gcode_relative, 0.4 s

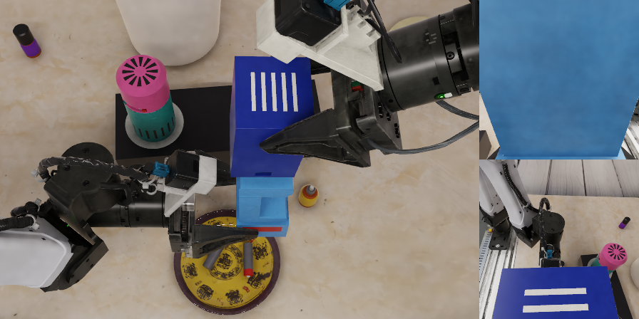R 214 -40 388, 2 84 -54, 100 0 4, 64. L 206 -21 168, 0 -100 -4, -100 0 2, 64. Camera 3 -2 745, 41 -2 -91, -1 -100 2

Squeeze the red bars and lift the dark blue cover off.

T1 G91 G1 X0.4 Y0.1 Z7.2 A-0.3 B0.0 C-0.3 S22.4
T2 G91 G1 X-1.8 Y0.2 Z-1.2 A0.3 B0.1 C-0.6 S23.4
